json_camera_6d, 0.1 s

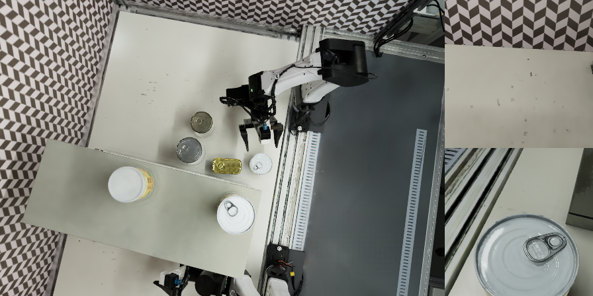R 131 -9 953, 11 93 34, -99 11 1, 91. L -195 369 888, -98 -8 18, 10 -99 10, 95. Camera 1038, -1 -10 -100
{"right": {"position": [0.131, -0.009, 0.953], "rotation": [0.027, 0.339, -0.940, -0.994, 0.112, 0.012], "gripper": 0.091}, "left": {"position": [-0.195, 0.369, 0.888], "rotation": [-0.170, -0.115, -0.979, 0.096, -0.990, 0.099], "gripper": 0.095}}

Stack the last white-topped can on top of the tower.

{"right": {"position": [0.131, 0.018, 0.974], "rotation": [0.010, 0.236, -0.972, -0.993, 0.113, 0.017], "gripper": 0.086}, "left": {"position": [-0.195, 0.369, 0.887], "rotation": [-0.169, -0.115, -0.979, 0.095, -0.990, 0.100], "gripper": 0.095}}
